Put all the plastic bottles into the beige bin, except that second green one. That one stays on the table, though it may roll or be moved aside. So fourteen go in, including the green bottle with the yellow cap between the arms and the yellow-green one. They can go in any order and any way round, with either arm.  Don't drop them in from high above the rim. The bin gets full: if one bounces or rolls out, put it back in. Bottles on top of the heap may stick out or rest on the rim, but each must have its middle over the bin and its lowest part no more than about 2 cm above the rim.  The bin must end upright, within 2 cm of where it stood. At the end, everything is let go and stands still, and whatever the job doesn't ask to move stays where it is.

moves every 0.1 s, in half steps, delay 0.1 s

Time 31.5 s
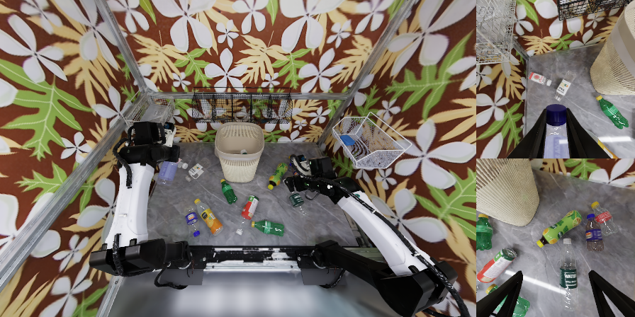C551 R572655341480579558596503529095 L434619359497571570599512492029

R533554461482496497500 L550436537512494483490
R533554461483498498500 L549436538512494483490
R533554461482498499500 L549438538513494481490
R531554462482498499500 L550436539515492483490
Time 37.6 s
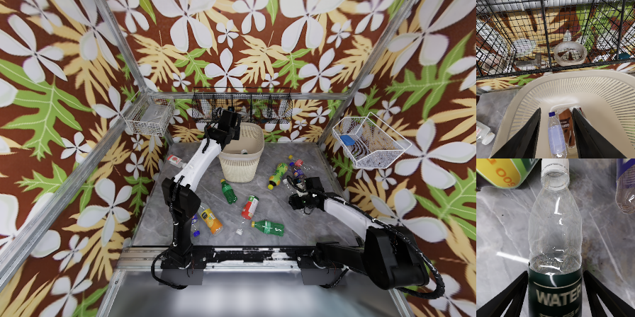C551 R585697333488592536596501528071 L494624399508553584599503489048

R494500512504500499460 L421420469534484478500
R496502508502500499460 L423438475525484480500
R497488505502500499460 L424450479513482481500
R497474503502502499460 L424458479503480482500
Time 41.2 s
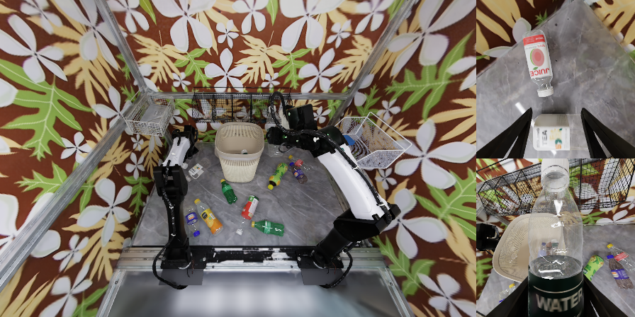C551 R540607370471560575595527515058 L421675395464590524558501581073

R444432558530512522490 L487514474494472492500
R439432562536512522490 L494508474493482495500
R435448563535514518490 L495500475492488496500
R431460564534514516490 L495498478493490498500
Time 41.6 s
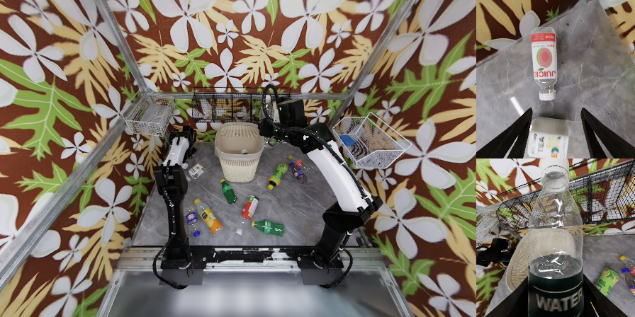C551 R531601378469549582593532516058 L418677395464591521548499588073

R432482563529516507490 L495498478493492498500
R439502558524516501490 L495500478493494498500
R450522546518516493490 L495500481493496498500
R458532537512516490490 L496498485494496499500
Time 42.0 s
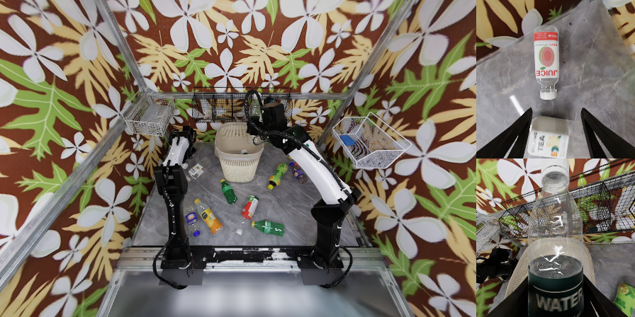C551 R520604386473542587594531515058 L418677394464591519546500589073

R469536525509514485490 L498496491
R474538519506512485490 L500496497
R480532514504510486490
R489516512505508491490
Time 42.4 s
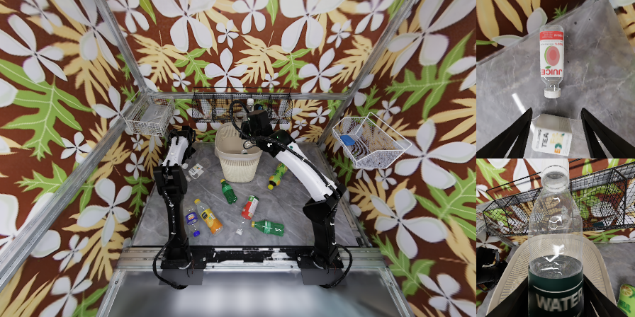C551 R514613388479544588596524511058 L418677393464592517545501589073

R490516510504508492490
R491516508504508492490
R489518506504506492490
R488518504502504493490
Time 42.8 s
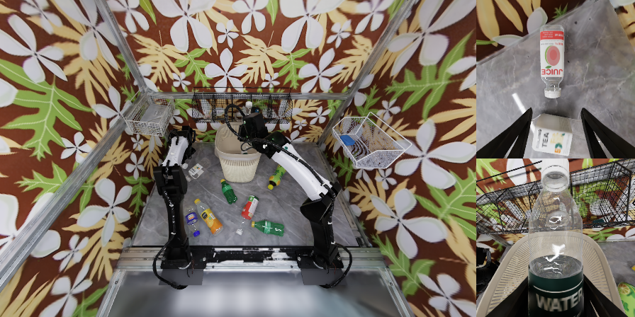C551 R513617389483545588598520508058 L418677392464592517545501589073

R491518505502504493490
R491520505501504492490
R488526504501504492490
R487528506500504490490
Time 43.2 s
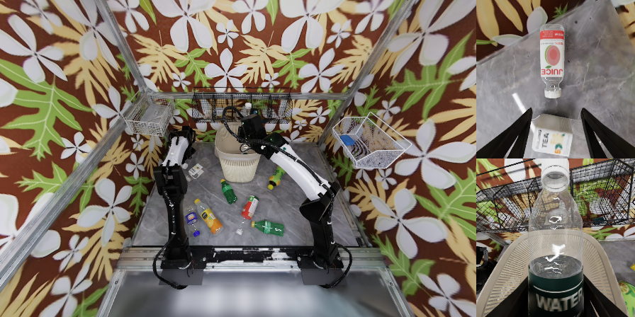C551 R513618389485546588598518507058 L418677392464592516545502589073

R488522504501504492490
R491516505501504494490
R495504504
hold
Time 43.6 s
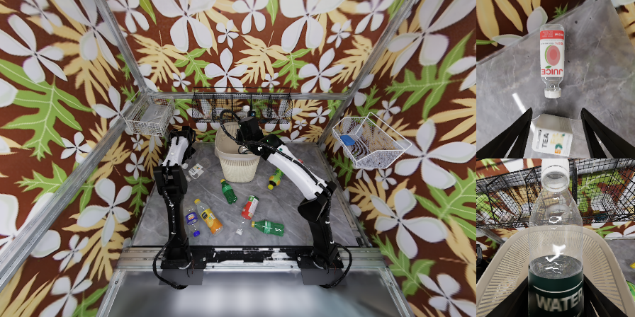C551 R512622389486547587598516507058 L418677392464592516545502589073

R497498503
R497496503
R497496503
R497494503
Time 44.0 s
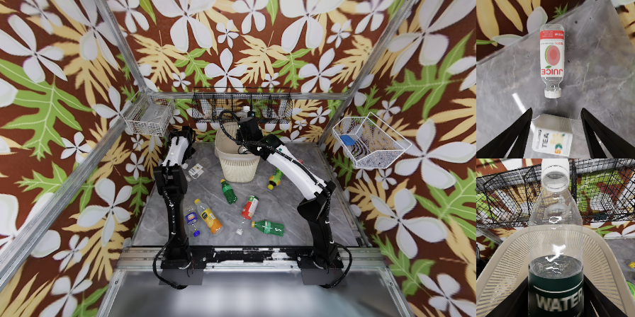C551 R512622389488548587599515506058 L418677392464592516545502589073

R498494501
R498494501
hold
hold
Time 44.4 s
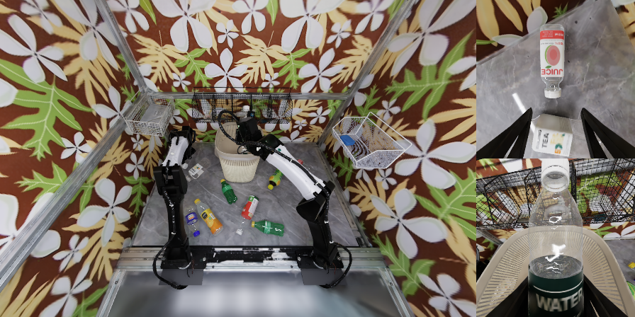C551 R511622389488547588599515505058 L418677392464592516545502589073

hold
hold
hold
R500500500500498500520 L492516499
R500500500500498500520 L483532498
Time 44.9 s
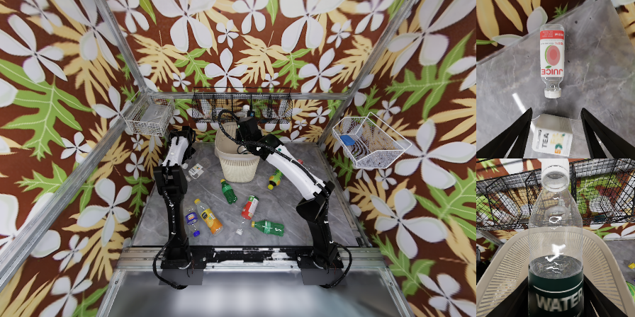C551 R511621390488546588599515505058 L418677392464592516545502589073

R500498500500500500518 L477554498
R500496500 L473560501
R504484492501500502500 L475556510507502499500
R510474484 L478552518510502500500
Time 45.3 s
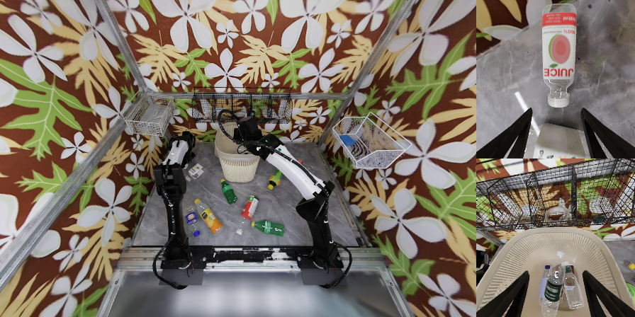C551 R511620390488546588599515506076 L415687390464593512544505590073

R525468474504498502500 L485544520510502500495
R541456464509498505500 L488538520510502500495
R560448459513498507500 L491534518507502499485
R567430461520498515500 L493534511503502500487
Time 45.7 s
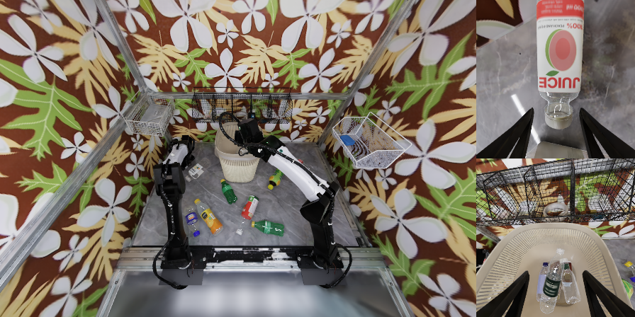C551 R514622386488547587599512506076 L413694392464592515544503590066

R569428470521500519500 L495524507502502499460
R570442479515502519500 L497516503500502497460
R573460485505504516500 L496510501499502498460
R573476485496506514500 L497508500499502498463
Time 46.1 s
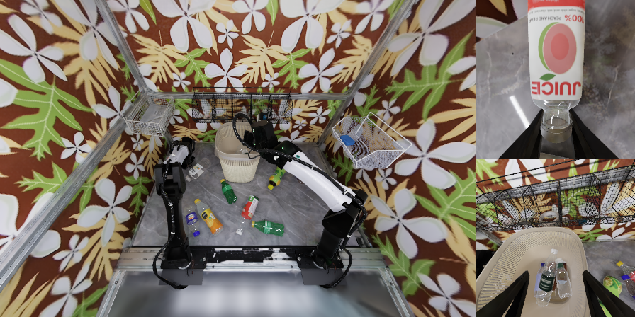C551 R523615381487541590598517507076 L412697393464592516544502590038

R573488482486508514506 L499494498499504498463
R578500478480512514506 L503480497499504498463
R579510474474512513508 L513458494500510500490
R578512473473514514505 L522434492501514502490
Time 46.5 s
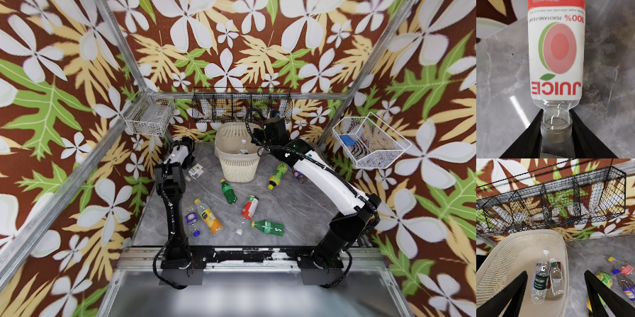C551 R534614381490545589598521500083 L412697393464592516545502589038

R579512470474514516507 L535412489503522503490
R576510470477514516505 L543390486504528505490
R574516468477514516506 L556374486508534507490
R570524469476512515500 L558374486508538507490
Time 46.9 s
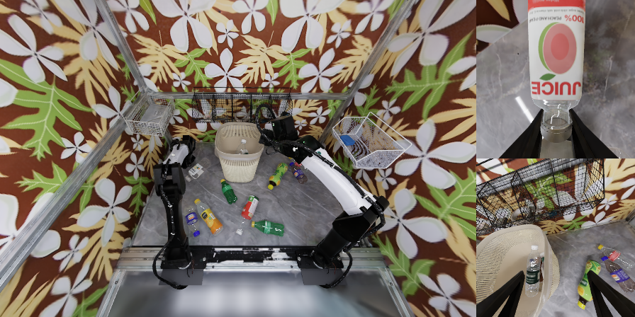C551 R544618379496555584597524490091 L416690391464592516552505585038

R563542470474512513500 L556384480506538508490
R557556472472512510500 L551392477505538506490
R547566472472512507500 L548396474505536506490
R542564476474512509500 L545394473507536505490
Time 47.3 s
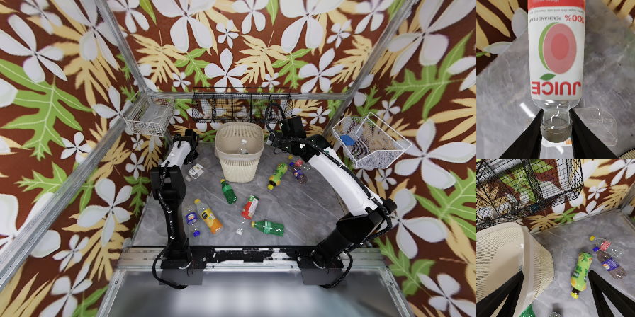C551 R553624377499563578595525480093 L424676389465590524567506574038

R536568478475514507500 L545390473508536501490
R535568479475514507500 L545388473510536500490
R532572482475514505500 L545390473510534497490
R529576485474514503500 L548388474512534496490
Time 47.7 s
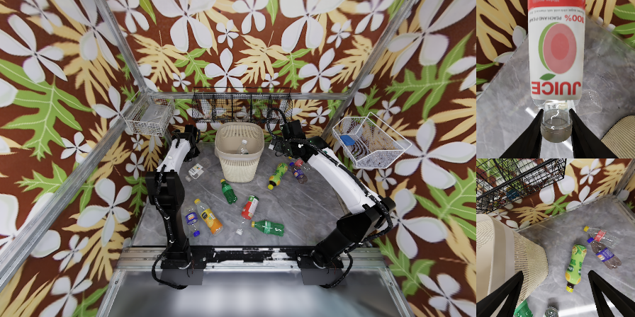C551 R558633376503571571593524472093 L430664386468589531577506563038

R526584487474514503500 L551384477515532493490
R524592488473514501500 L552378478519530492490
R522594490472514500500 L551374477522528490490
R521590491474516500500 L552374476522528490490
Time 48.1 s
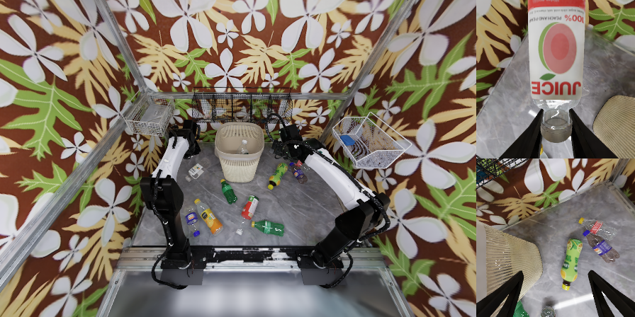C551 R561643375507577563592520465093 L436653383473589537585504552038

R521588491474516500500 L554376477524526488490
R523590487476516499500 L555378476524526488490
R524588488475516497500 L561382474523524487490
R524588488476518496500 L563382472524524485490
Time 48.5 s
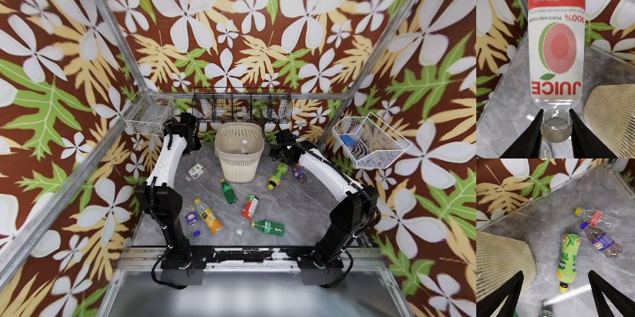C551 R562655376511583555590515459093 L442639381481587546590497543038

R521586491476518496500 L567386474526524487490
R524586488475520495500 L570390472526524487490
R527586489474522493500 L575392472527522486490
R530584489471524490500 L578394475527522486490
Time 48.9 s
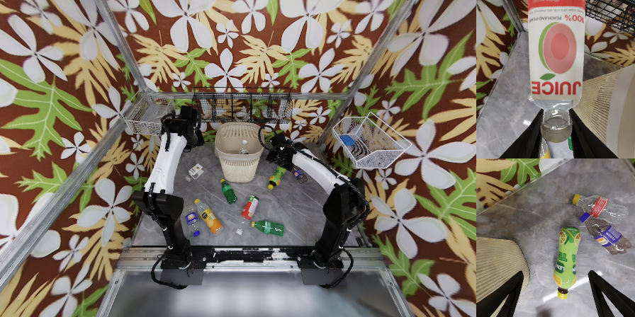C551 R562667376516587546588509453093 L450628379489584554594490534038

R530558489477522490500 L582402474527522486490
R526532491484520493500 L584406476527522486490
R527508489491516495500 L589422477524520485490
R524498488495512497500 L592428480524520485490
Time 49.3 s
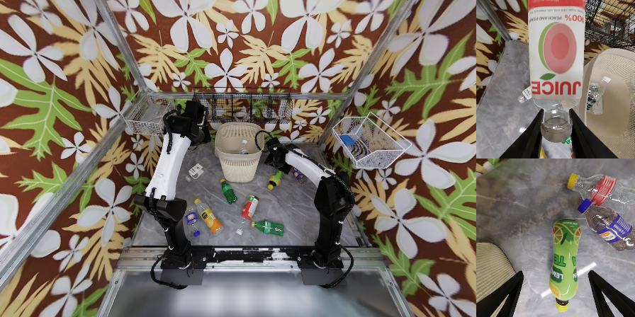C551 R563677376521591536585501447093 L462619377498579561596485523038

R526500487495510497500 L594440483521520485490
R524502485493508495500 L595446487521520488490
R524502485493508495500 L593452494521518488490
R524502485493508495500 L594464501520518489490
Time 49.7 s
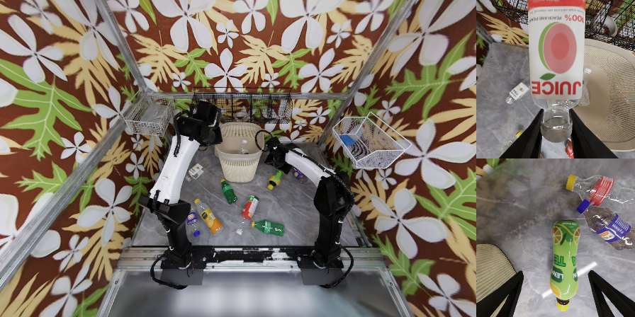C551 R563676376522591536584501446093 L477616374506577563598483511038

R520502489495506497500 L587484509514518491490
R512500493 L585500516511516494490
R505500496 L578512517507516497490
L570510513507514497490
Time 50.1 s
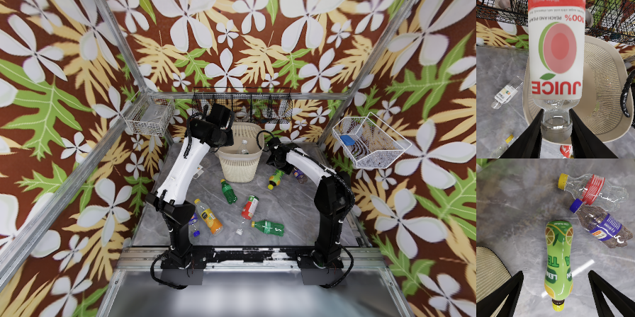C551 R566677375524591533582498443093 L490618373513577563598482501038

L557502510507512497490
L539494510507508497490
L533496509506506495490
L530492509507506497490
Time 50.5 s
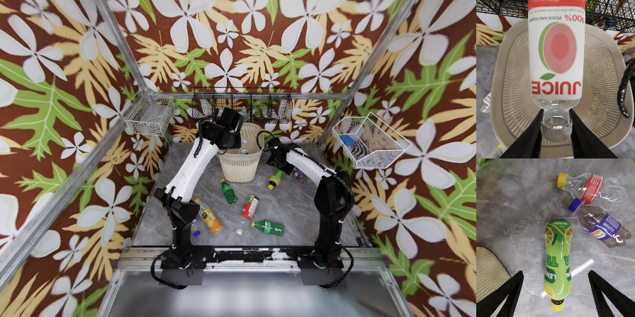C551 R566677374525591532582498443093 L497623374515578560599483497038

L532486505509508495490
L532486505509508495490
L529486504508506494490
L528488506506506495490
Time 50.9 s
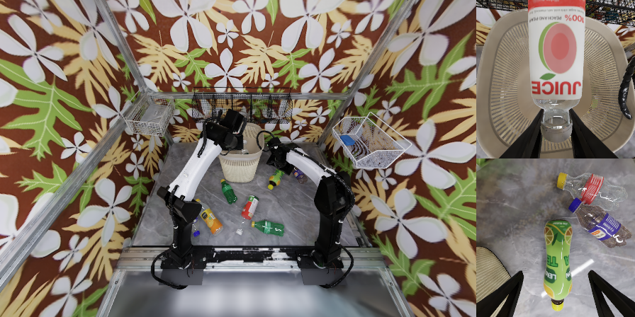C551 R566677374525591532582498443093 L500625374516579559599484495038

L528490506506506495490
L529488504506506495490
L524482501508506494490
L518478501508506494490
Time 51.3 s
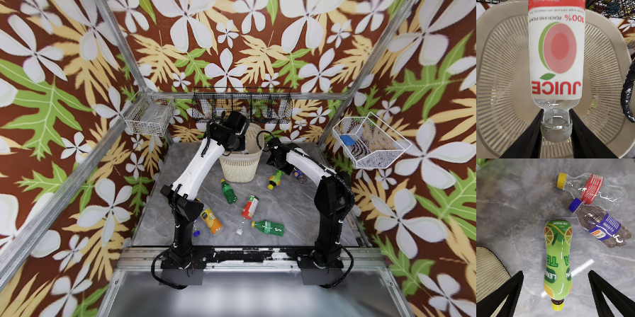C551 R566677374525591532582498443093 L503628374516580558599485494038

L514474501511504494490
L513474503509504492490
L513474503509504492490
L513476503508504494490
L511476501508504494490
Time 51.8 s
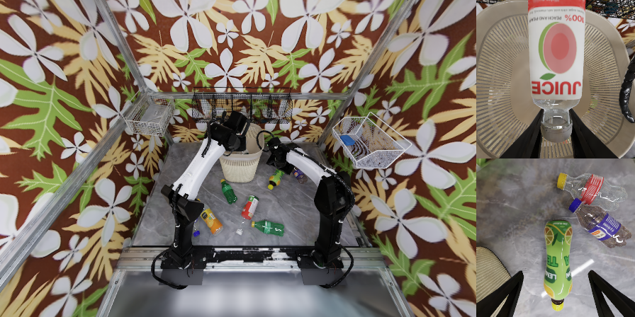C551 R566677375525591532582498443093 L503627374516580558599485493038

L510478500506504495490
L507480499506502495490
L503484497
L502486496
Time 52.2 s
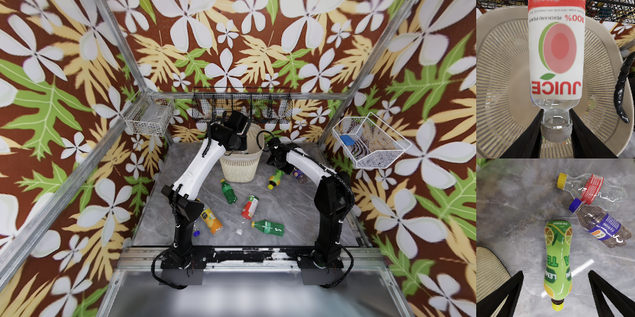C551 R566677375525591532582498443093 L505626375518578559598484492038

L499488496
L498490494
L498494494
L497498497
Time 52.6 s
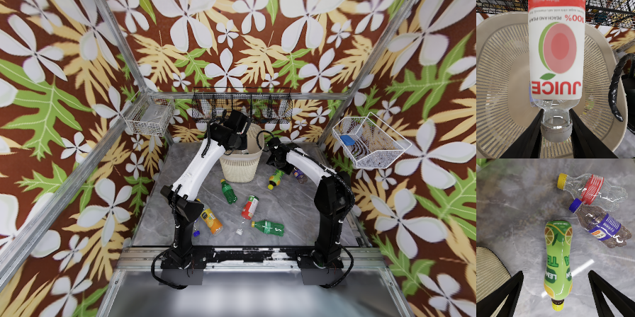C551 R566677375525591532582498443093 L505625375519577561598483491038

L497500497
hold
L499506498
L500508500
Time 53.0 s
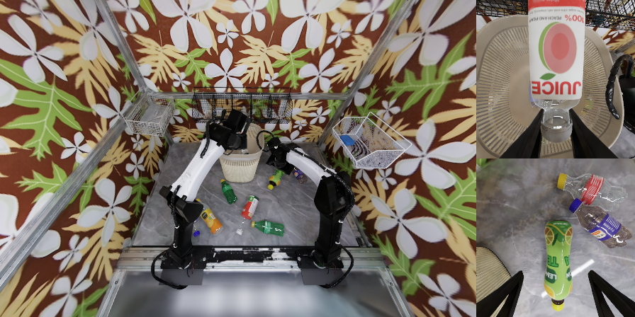C551 R566677375524591533582498443093 L505624374519577561598482491038

L500506500
L500506500
L500506500
L500506500
L500504500
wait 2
R505522496 L500502500498500501520
R508546494 L500500500498500501520
R513576494 L500496500500500500518
R517588499 L501496502
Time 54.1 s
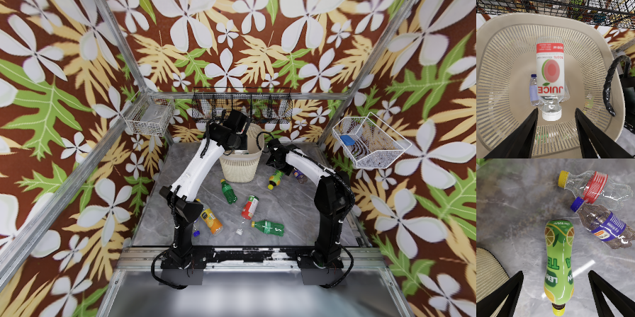C551 R566680374525591533582498443093 L504624374519577561598482491056

R514580511 L500488497503502500500
R511578517 L499474493510504500500
R507572512500500500493 L500464487522510498500
R507566505497498500493 L499454480533514494500
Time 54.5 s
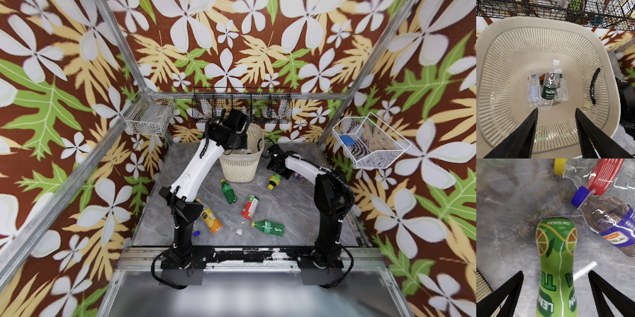C551 R568690376525591534582499442092 L505623373520577561598482490056

R504548499496498501460 L499442480545516492500
R505534496496498501460 L505428491554518487500
R505528491494498499460 L512430498557518487500
R506528488492498499460 L514440501556518490500
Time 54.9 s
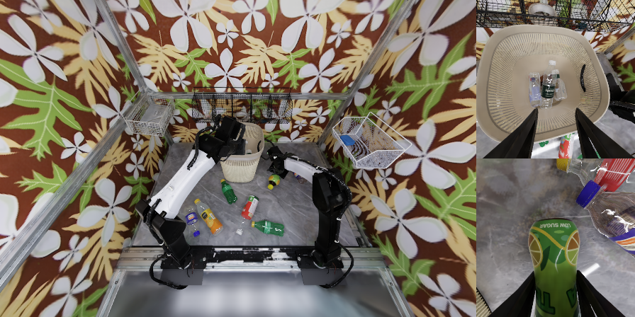C551 R568694377524590536582501442054 L503619366527567569596482480056

R505516483492498499460 L517448489553520493500
R503500482492498499460 L517446476552520494500
R502474480494496499460 L514448460537516498500
R499448480498492501490 L512452449522512505500
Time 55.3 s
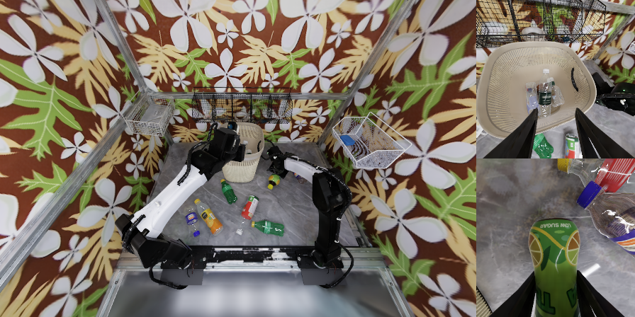C551 R568694378524590536582501442054 L505617361536552577593484467056

R496420480504488502490 L510474443504506512507
R490394485511486504490 L503504441488500517507
R486382486516482507490 L496528441481498521510
R486384486516480507490 L492538442478496520506
